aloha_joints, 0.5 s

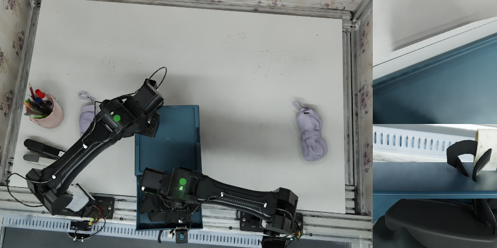R joints 81 95 95 -89 -10 -106, 14 -9 198, -17 4 -99, -12 99 6, 47. L joints -41 88 94 -80 0 -29, 236 97 235, 23 -18 -96, -22 -97 13, 4. Camera -83 -37 1455, 26 2 -97, 8 -100 0
[-0.719, 1.534, 1.647, -1.394, 0.000, -0.506, 0.05, 1.406, 1.665, 1.660, -1.550, -0.180, -1.849, 0.53]

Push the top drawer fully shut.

[-0.723, 1.539, 1.573, -1.324, -0.003, -0.508, 0.03, 1.487, 1.670, 1.618, -1.534, -0.019, -1.763, 0.03]
